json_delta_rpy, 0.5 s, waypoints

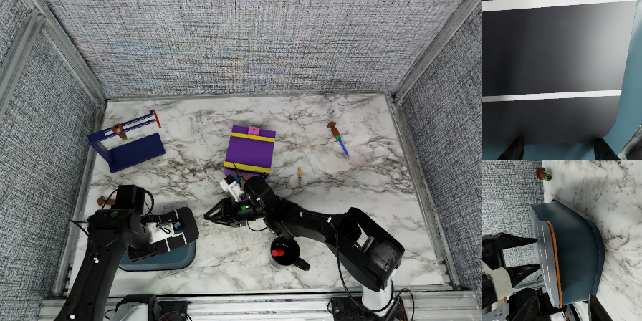R 254 133 83, -8 93 -35, 2 -35 -94, 40. L 185 308 85, 0 1 -100, -96 -29 0, 57. Camera 32 49 914, 44 -1 -90, -2 -100 0

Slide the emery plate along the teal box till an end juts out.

{"right": {"rotation": {"roll": 0.1, "pitch": 0.0, "yaw": -0.1}, "grip": 0.42}, "left": {"position": {"x": -5.7, "y": -13.1, "z": -1.0}, "rotation": {"roll": -0.2, "pitch": 0.1, "yaw": 3.5}}}
